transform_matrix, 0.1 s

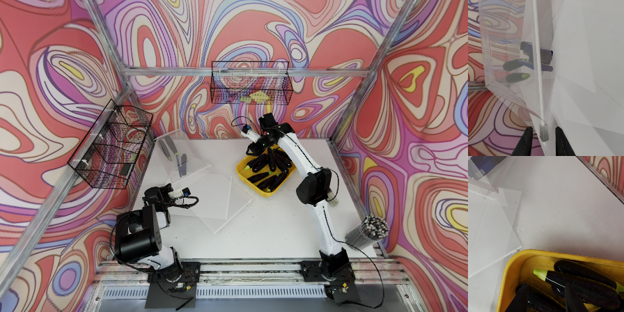R 497 -16 173, 26 51 -82, 80 -58 -11, 37. L 352 381 68, 90 4 -43, -41 -22 -88, 21. Camera -137 73 892, 64 -1 -77, -1 -100 0
right matrix: 0.532 0.804 0.265 0.497 0.629 -0.584 0.513 -0.016 0.567 -0.107 -0.816 0.173; gripper: 0.037
left matrix: 0.130 -0.415 0.900 0.352 -0.974 -0.224 0.038 0.381 0.186 -0.882 -0.433 0.068; gripper: 0.021

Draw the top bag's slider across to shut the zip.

right matrix: 0.105 0.959 0.264 0.473 0.882 -0.212 0.421 -0.029 0.460 0.189 -0.868 0.178
left matrix: 0.138 -0.447 0.884 0.346 -0.967 -0.254 0.022 0.378 0.215 -0.858 -0.467 0.055; gripper: 0.022
